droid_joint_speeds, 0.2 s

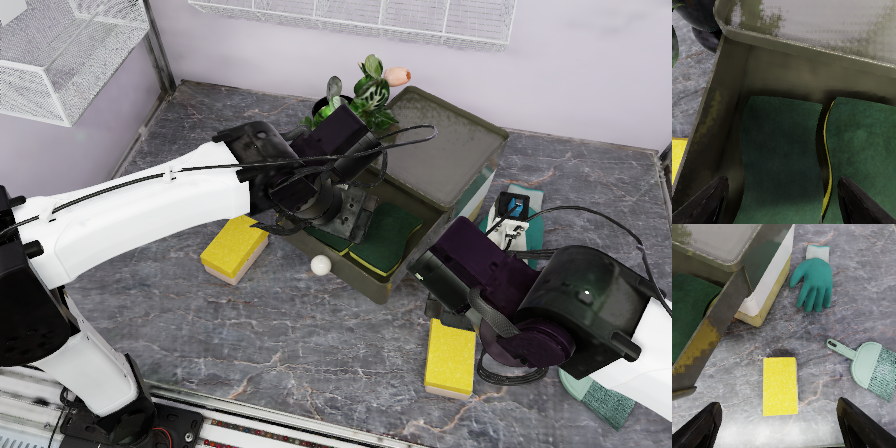R joints 64 70 75 -76 36 57, 195 -140 245, 63 -2 -77, -2 -100 1, 80. L joints -46 90 84 -54 -16 -28, 305 62 205, 52 -14 -84, -24 -97 1, 73. Camera -114 -21 765, 57 12 -81, 21 -98 1

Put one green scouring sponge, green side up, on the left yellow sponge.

[0.00, 0.00, 0.00, 0.00, 0.00, 0.00, 0.08, 0.00, 0.01, 0.03, -0.04, 0.00, -0.01, 0.16]
